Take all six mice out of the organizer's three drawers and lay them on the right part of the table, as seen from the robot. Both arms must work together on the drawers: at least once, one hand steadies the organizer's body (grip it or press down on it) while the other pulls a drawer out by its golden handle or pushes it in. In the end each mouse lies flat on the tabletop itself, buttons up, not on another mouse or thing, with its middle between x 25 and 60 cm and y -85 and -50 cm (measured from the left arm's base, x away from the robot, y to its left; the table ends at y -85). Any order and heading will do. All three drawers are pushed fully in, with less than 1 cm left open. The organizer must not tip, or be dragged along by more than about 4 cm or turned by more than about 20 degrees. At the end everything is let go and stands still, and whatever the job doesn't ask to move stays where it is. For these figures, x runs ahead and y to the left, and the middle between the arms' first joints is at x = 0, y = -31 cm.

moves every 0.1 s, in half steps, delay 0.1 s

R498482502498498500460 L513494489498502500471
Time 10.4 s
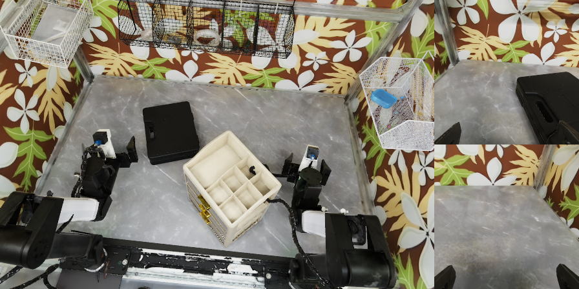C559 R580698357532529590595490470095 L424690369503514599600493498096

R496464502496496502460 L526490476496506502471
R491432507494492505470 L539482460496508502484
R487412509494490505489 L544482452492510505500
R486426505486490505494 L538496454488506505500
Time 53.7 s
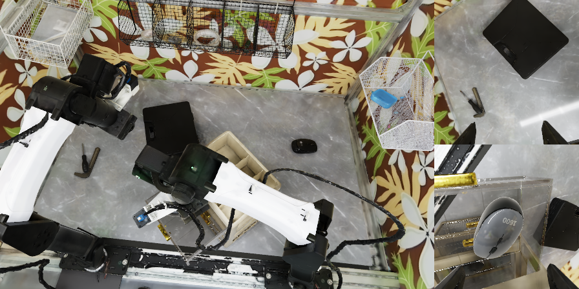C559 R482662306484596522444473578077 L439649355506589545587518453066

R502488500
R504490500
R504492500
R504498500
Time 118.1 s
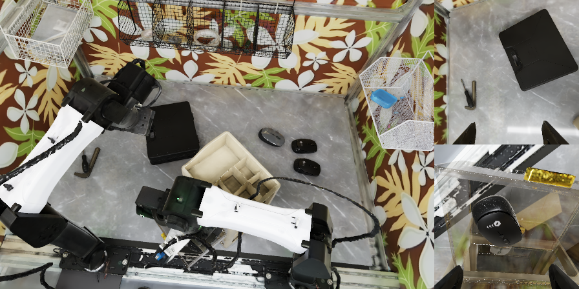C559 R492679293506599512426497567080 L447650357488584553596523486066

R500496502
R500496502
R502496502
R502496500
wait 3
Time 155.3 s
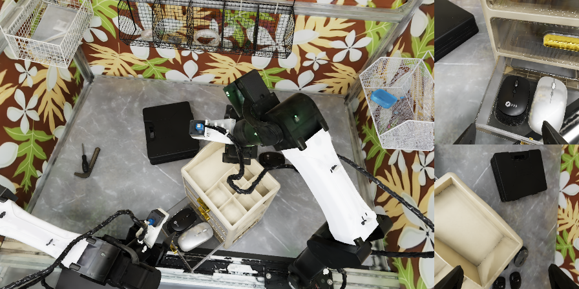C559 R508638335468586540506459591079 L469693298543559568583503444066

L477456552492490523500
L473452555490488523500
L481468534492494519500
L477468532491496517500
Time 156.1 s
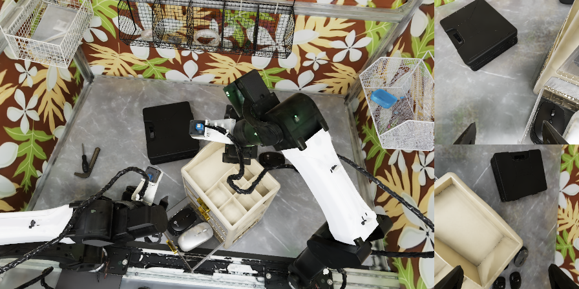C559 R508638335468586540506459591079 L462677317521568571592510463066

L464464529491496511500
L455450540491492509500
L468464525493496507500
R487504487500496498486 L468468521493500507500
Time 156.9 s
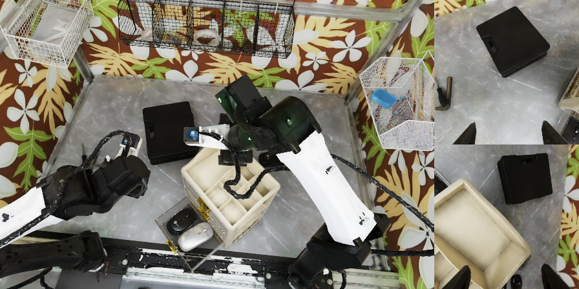C559 R505640331467587537501461592066 L449663329507571570597513477066

R460512459502490496500 L464468519491500507500
R445518445500486496500 L452454530492494505500
R460506461502492498500 L470464521494500503500
R461506465504494500500 L475470514494504503500
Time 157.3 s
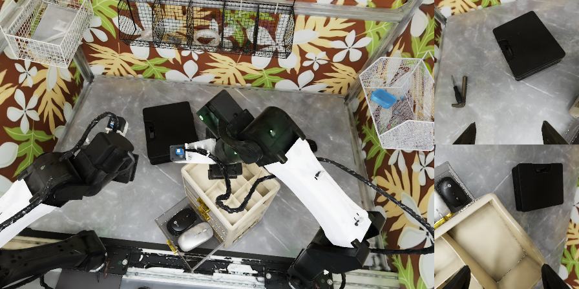C559 R498644323468589532491463593066 L441656335501572569598514484066

R457514464504492496500 L475472514492504503500
R444524453503488494500 L468462521494500503500
R441532447501486490500 L481472514
R445542451499488488500 L498488502496508500500
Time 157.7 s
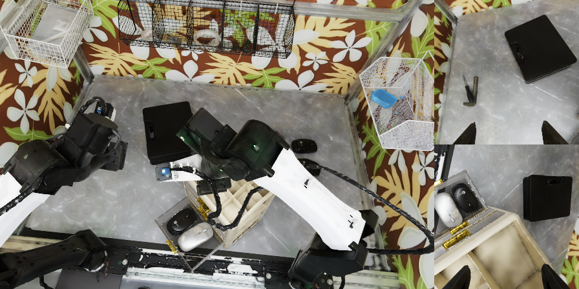C559 R492647315468590529482464592066 L435650338496573568598515489066

R450546454499490486500 L508500497496510500500
R456554456498490482500 L510502497498508498500
R460560457498490480500 L510500499500506498500
R466566459498490478500 L510498499500506496500
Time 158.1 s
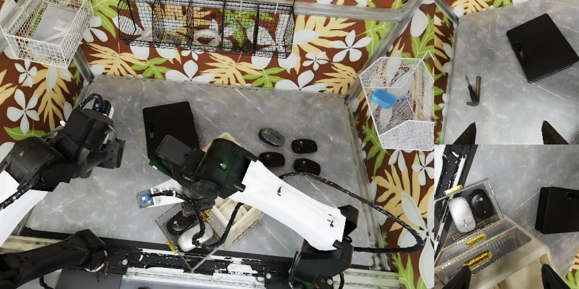C559 R484655306474594524470469590066 L434650338497574567598517487066

R477572464498490476500 L506498499
R483574465498490474500 L506498499
R487572471498490474500 L504496502
R496576476498490474500 L502496502
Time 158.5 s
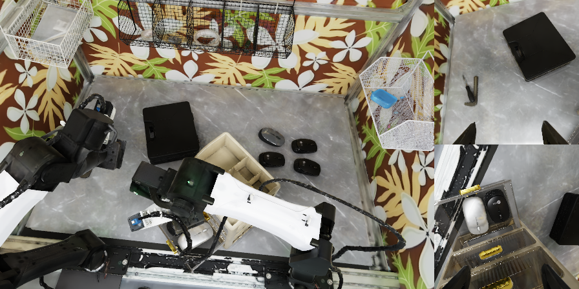C559 R481667299486597518460478589066 L435650338499575566597516484066

R506580479498490474500 L500496502
R512582481498490474500 L500496502
R517578486496490476500 L500496502
R517570492496490478500
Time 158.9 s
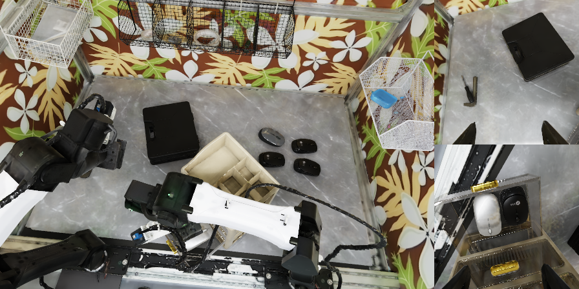C559 R482680296500599514454487588066 L435650338499575566598515484066

R520560496496490482500
R518550496497492486500
R518540498497492488500
R514532501499494490500
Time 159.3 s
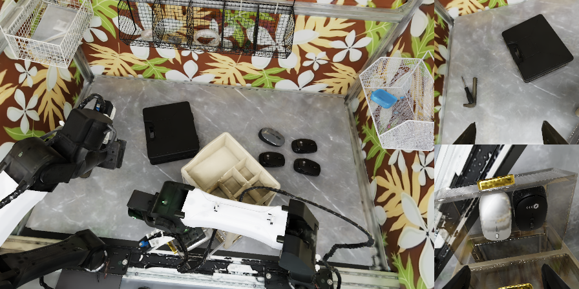C559 R485690295508599512449494586066 L435650338500574567598515484066

R512526503499494492500
R514522503497496492500
R514520503497496492500
R514518503497498492500
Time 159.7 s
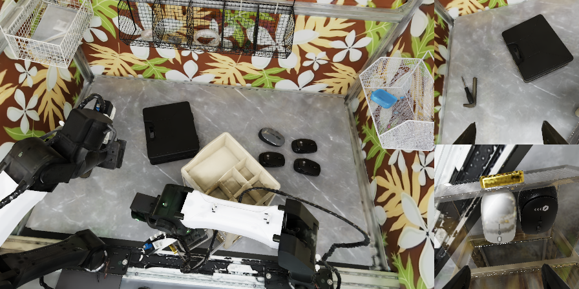C559 R487694295510599511448496585066 L435650338500574567598515484066

R514520501497498492500
R514520501497496492500
R512514499497498492500
R508510499497498494500
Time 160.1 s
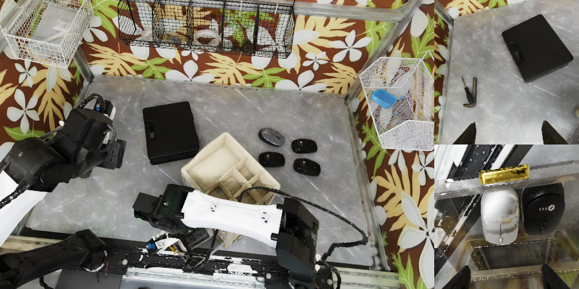C559 R488696295512599510447498585066 L435650338500574567598515484066

R506506499
R506504499
R508504499
R508504497499498494500
R508504497
R508502497
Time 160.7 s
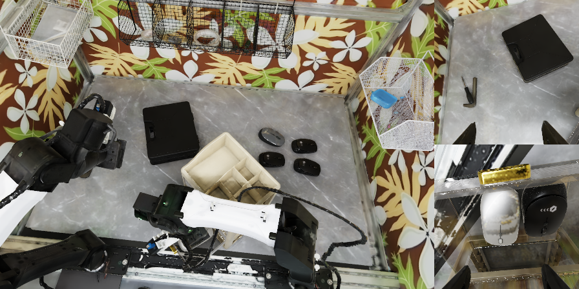C559 R488697295513599510447498585066 L435650338500574567598515484066

R508500497
R508498497
R506498499
hold
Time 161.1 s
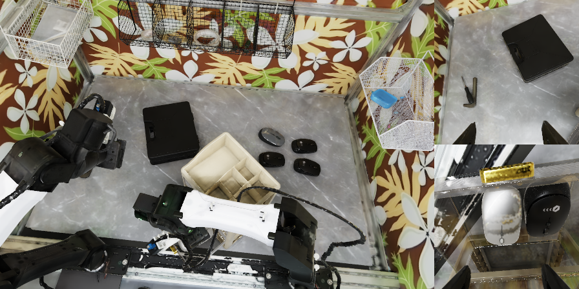C559 R489697295514599509447500585066 L435650338500574567598515484066

hold
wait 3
R498506500
R498512500
R498518500
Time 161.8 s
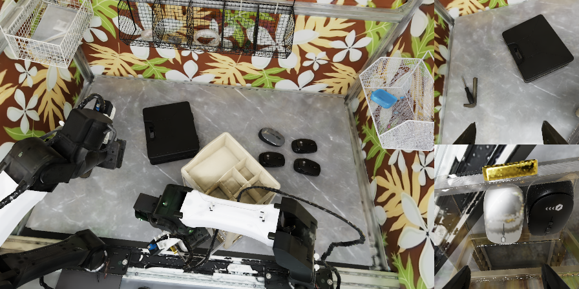C559 R490697295515598509447500585066 L435649338500574567598515484066

R496522500502500502500
R492522503
R490522503504500504500
R490520503506500503500
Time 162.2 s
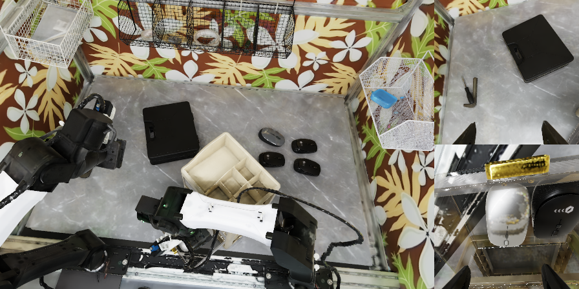C559 R491700294517598509447502585066 L435649338500574567598515484066

R490520503504500504500
R490522501504500504500
R490522501505500506500
R490522501503500506500
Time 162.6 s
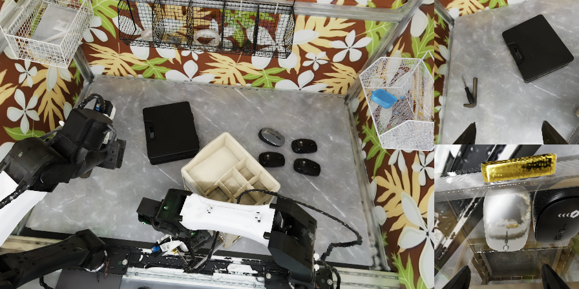C559 R491702295517598510446501584066 L435649338500574567598515484066

R490522501503502506500
R488520501503502506500
R490520501503502506500
R490520501503502506500
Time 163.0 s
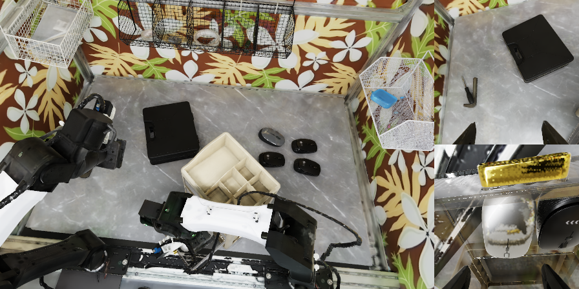C559 R492705295517598510446501584066 L435649338500574567598515484066

R490522501503502506500
R490522503503502506500
R492522503501502506500
R492522503501502506500
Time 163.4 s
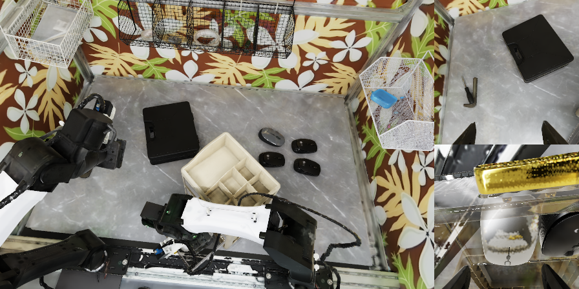C559 R492708294517598510446500584066 L435649338500574567598515484066

R492522503501502506500
R492522501499502506500
R492520501499502506500
R492520503499502506500
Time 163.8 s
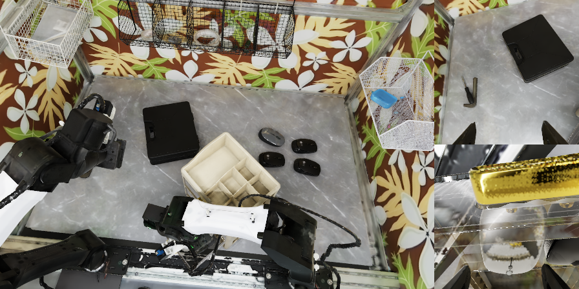C559 R492711294516598510446500584066 L435649338500574567598515484066

R494520503497504506500
R494522503497504506500
R496522502497504506500
R494518501497502506500
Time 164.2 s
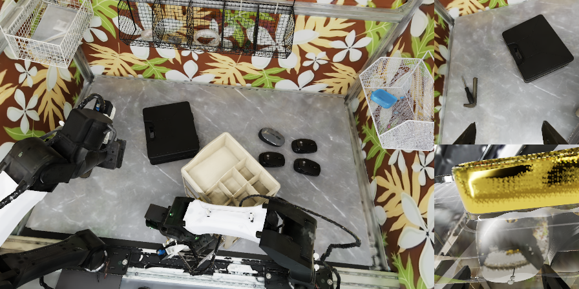C559 R493713295516598510447500585066 L435649338500574567598515484066

R500500500500500500500
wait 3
R502500496
R503500494
R507500489
R509500489
R509500489
R509500487
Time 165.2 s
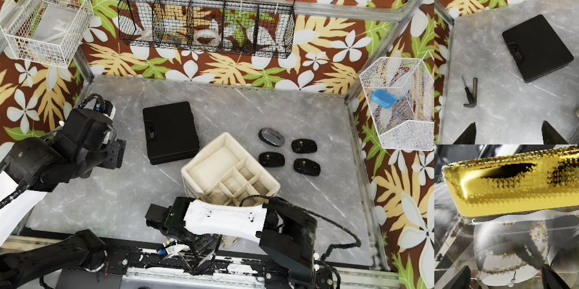C559 R493714295516598510447500585066 L435649338500574567598515484066

R507498489
R505494492496502502500
R501496492494502503500
R499496494494504505500
R499502492494504505500
R497506490492502505500
R499512490492502505500
R497516490494502505500
R497514490494502505500
R497514490494502505500
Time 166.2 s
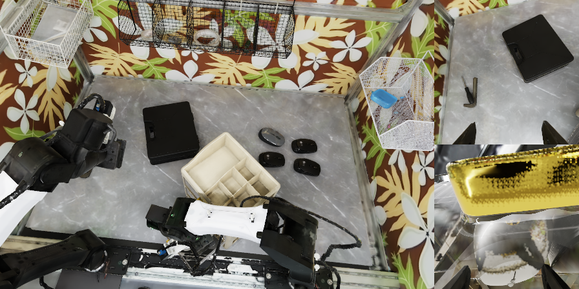C559 R493714295516598511447499585066 L435649338500574567598515484066

R499514490492502505500
R499514490492502505500
R499514490492502505500
R499514490492502503500
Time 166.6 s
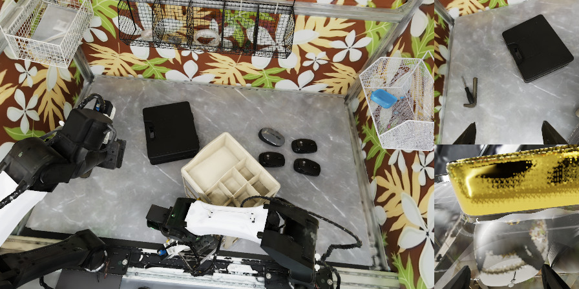C559 R493714295515598511447499585066 L435649338500574567598515484066

R499514490492502503500
R499514490492502503500
R501508488494502503500
R505500484494502503500
R508500479494502501500
R514502477494504501500
R518502474494504501500
R519502470494502501500
R516502473494502501500
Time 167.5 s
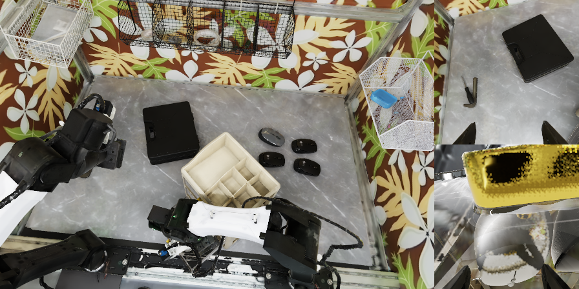C559 R494714294515598511447499585066 L435649338500574567598515484066

R512502475494502501500
R508502479494504501500
R508502481494504501500
R506502481494504501500
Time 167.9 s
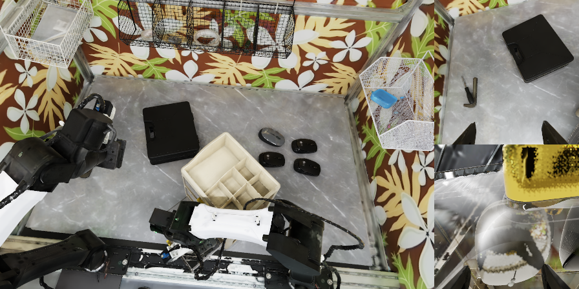C559 R495714293515598511447499585066 L435649338500574567598515484066

R506502481494502501500
R504476482
R500450482
R482430480494500503500
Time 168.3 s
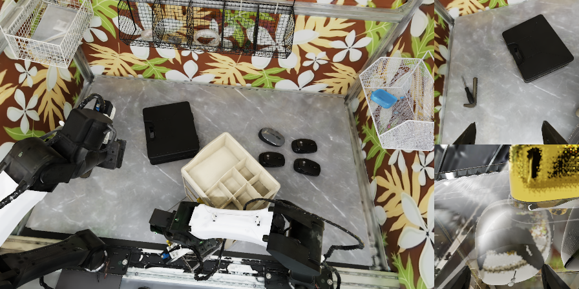C559 R496713292516598510447500585066 L435650338500574567598515484066

R458414482495498507500
R461416495495498510507
R481428510493500509507
R503460510492502503500
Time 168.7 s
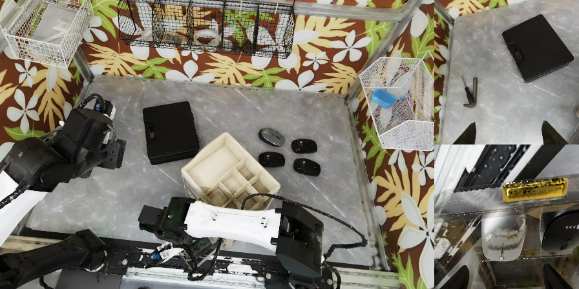C559 R490702290511599508446500584071 L435650338500574567598515484066

R507476507
R500484504
R494486503
R492486505501500506500
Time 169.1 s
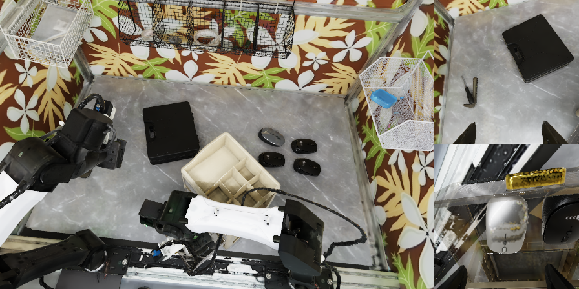C559 R492700290513599505446503584072 L435650338500574567598515484066

R491486507501500506500
R493488507
R496492504
R500496502
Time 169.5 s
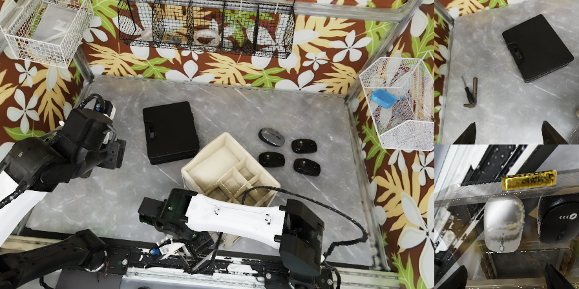C559 R491698291512599504446503584072 L435650338500574567598515484066

hold
hold
hold
hold
hold
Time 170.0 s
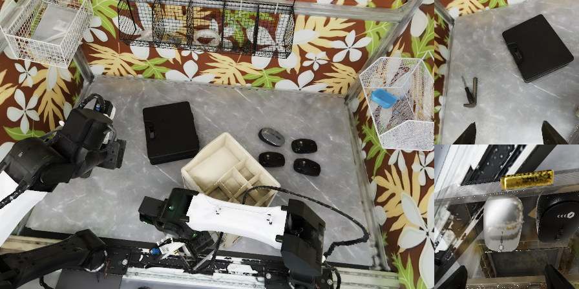C559 R491698291511599505446502584072 L435650338500574567598515484066

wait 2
R500508498
R500514498
R502520496
R502524496
R498524496502498500500
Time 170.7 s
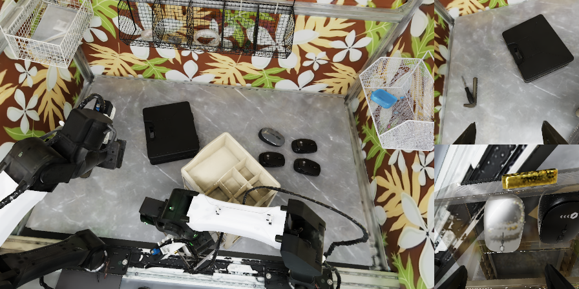C559 R491699291512599504446503584072 L435650338500574567598515484066

R496522496
R494518499
R496520498
R496522498
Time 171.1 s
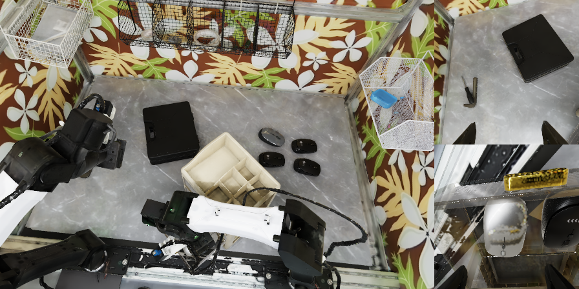C559 R492701291512599504446503584072 L435650338500574567598515484066

R498526498
R498526498
R498526498
R496526498
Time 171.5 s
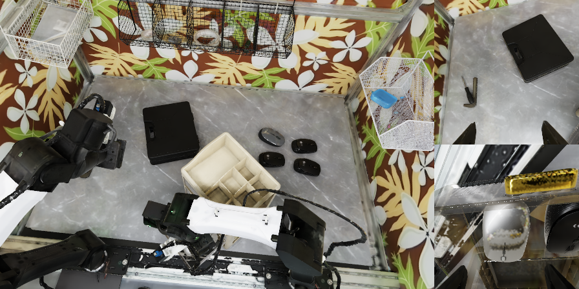C559 R492704291512599504446503584072 L435650338500574567598515484066

R498526498
R496524498
R498524498
R498526500
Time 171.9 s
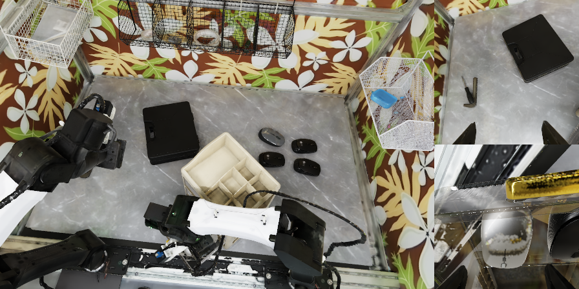C559 R492707291511599505446502584072 L435650338500574567598515484066

R498528500
R498528500
R498528500
R500530500502502500500
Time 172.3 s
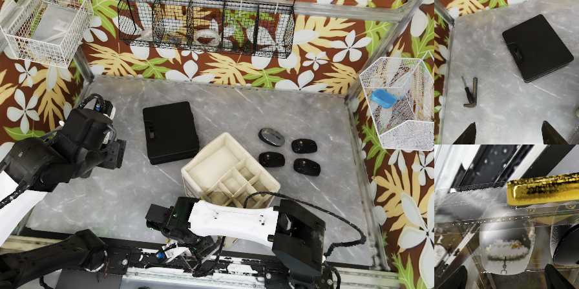C559 R492709291511599505446502584072 L435650338500574567598515484066

R500530500
R500530500
R498530500
R500532502504502500500
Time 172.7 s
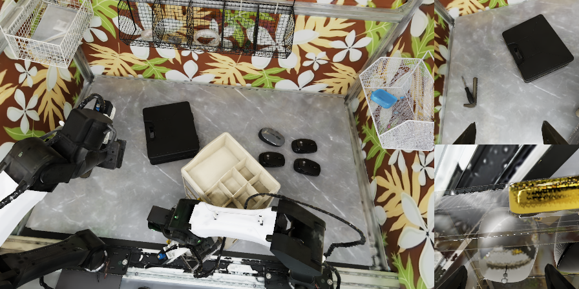C559 R493711290510599505446502584072 L435650338500574567598515484066

R502532502
R502530504
R498522504
R500518502
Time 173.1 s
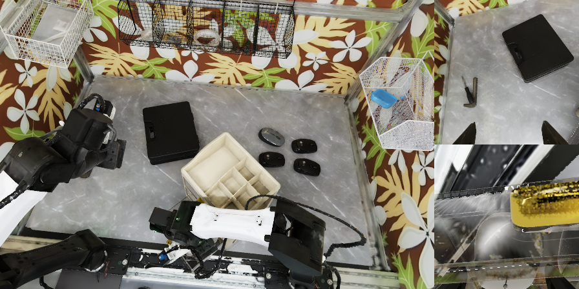C559 R493714290509599505446501584072 L435650338500574567598515484066

R502516502
R502516502
R502516502
R502516502
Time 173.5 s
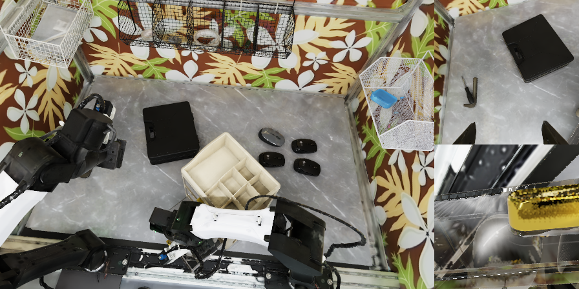C559 R493714291509599506446500584072 L435650338500574567598515484066

R502514500
R504512500
R504506500
R504502498
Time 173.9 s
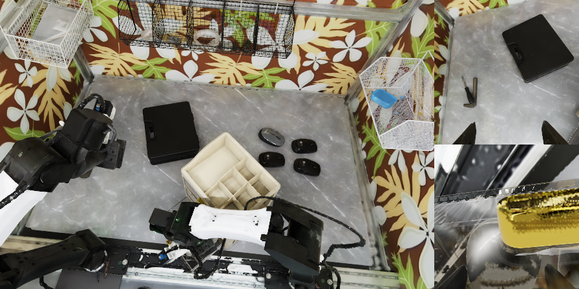C559 R492716291510599507447499585072 L435650338500574567598515484066

R504502498
R504500498
R504500498
R504500498
R504500498
R504500498
R504500498
R504500498
R504500498
R504500498
R504500498
R504500498
R504500498
R504500498
R504500498
R504500498498502500460
R504500498498502500460
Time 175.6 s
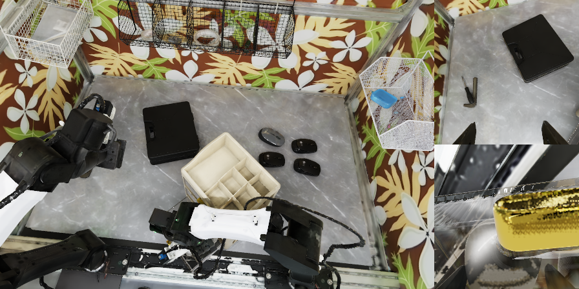C559 R493716291510599507447500585064 L435650338500574567598515484066

R496500500500500502460
R496500500500500502460
R496500500500500502460
R496500502
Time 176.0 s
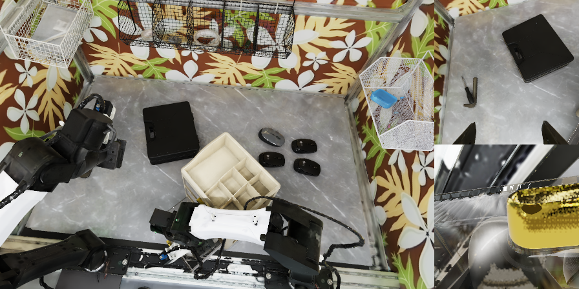C559 R493716291511599506447501585056 L435650338500574567598515484066

R496500500
R498498502502494504490
R502496504502490504490
R500488504503488508490
R498478502501486512490
R488464497497488516490
R478452496496492520490
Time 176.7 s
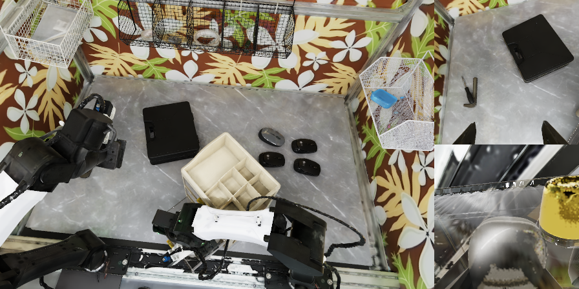C559 R495716290511599506444501583056 L435650338500574567598515484066

R471442493494496525490
R467436493492500525490
R463432493492502525490
R459428494492504525490
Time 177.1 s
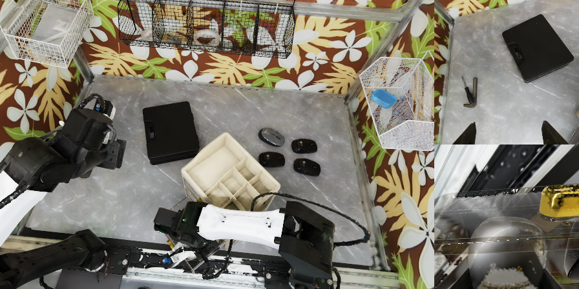C559 R494712288505600501443502582055 L435650338500574567598515484066

R455416492496506520490
R451402486497510516490
R455408488503510508490
R465428487508506499490
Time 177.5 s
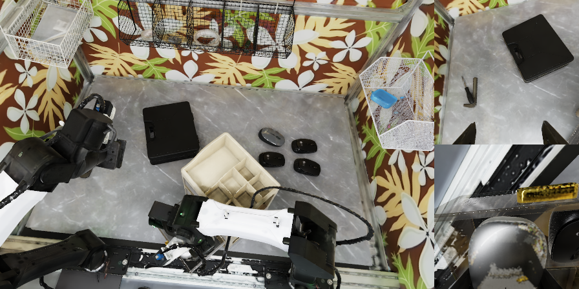C559 R489702287500600498445502584055 L435650338500574567598515484066

R483462489505504493490
R498486498505504492490
R501490506506504495490
R493486509506502501490
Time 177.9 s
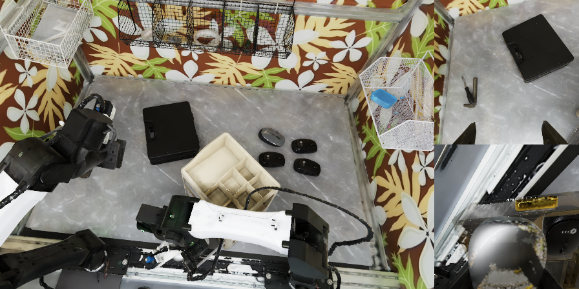C559 R487697284504600498447504585055 L435650338500574567598515484066

R485484509507500505490
R483484512507500507490
R483486510507500507490
R488492505505500506490
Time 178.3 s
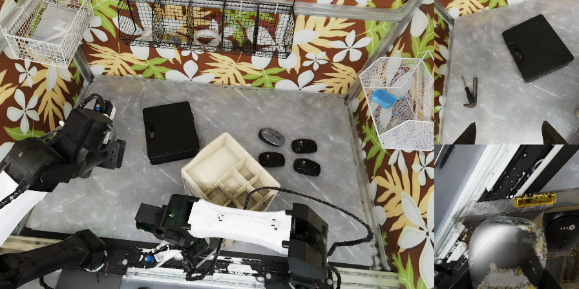C559 R487695285504600499447503585055 L435650338500574567598515484066

R492496503
R494498501
R494498501
R494498501
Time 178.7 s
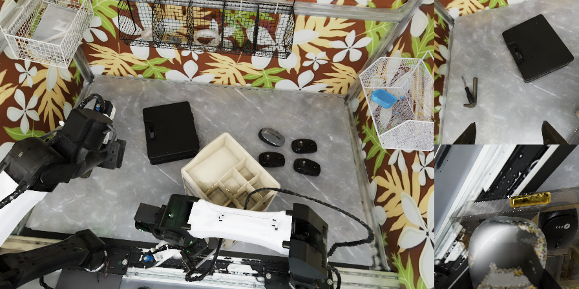C559 R486695285503600501447501585055 L435650338500574567598515484066

R496498500
hold
hold
hold
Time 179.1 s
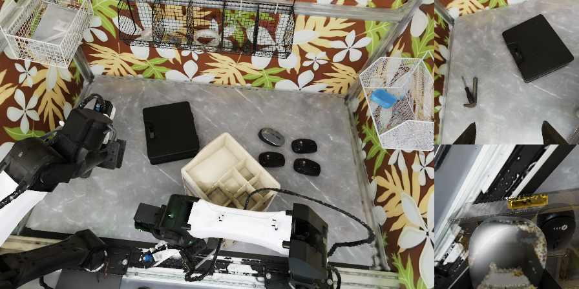C559 R486695285502600501447500585055 L435650338500574567598515484066

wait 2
R490462499507502509490
R480426498512502519490
R472384502521504528490
R474356506525506534490
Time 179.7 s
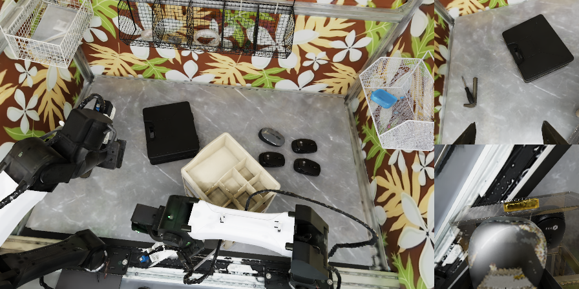C559 R483690285497600504447495585055 L435650338500574567598515484066

R489346517529508534490
R502350524529510532490
R524362540531512527490
R537368551530512525490
